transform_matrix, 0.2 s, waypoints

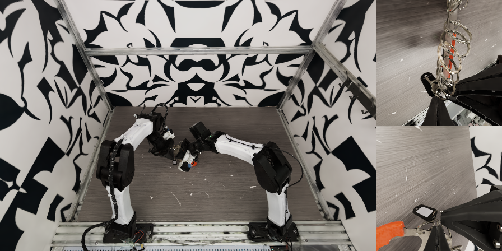R 307 104 117, -4 75 -66, 29 64 71, 2. L 304 135 118, -24 -49 -84, -11 -84 52, 2. Camera -128 61 899, 63 -1 -78, -1 -100 1
right matrix: -0.957 0.287 -0.039 0.307 0.161 0.641 0.751 0.104 0.240 0.712 -0.660 0.117; gripper: 0.002
left matrix: 0.965 -0.112 -0.236 0.304 -0.217 -0.845 -0.489 0.135 -0.144 0.524 -0.840 0.118; gripper: 0.002

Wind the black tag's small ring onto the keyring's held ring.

right matrix: -0.955 0.295 -0.042 0.306 0.164 0.638 0.752 0.105 0.249 0.711 -0.658 0.117; gripper: 0.000
left matrix: 0.967 -0.106 -0.231 0.303 -0.211 -0.843 -0.495 0.136 -0.142 0.528 -0.837 0.118; gripper: 0.000
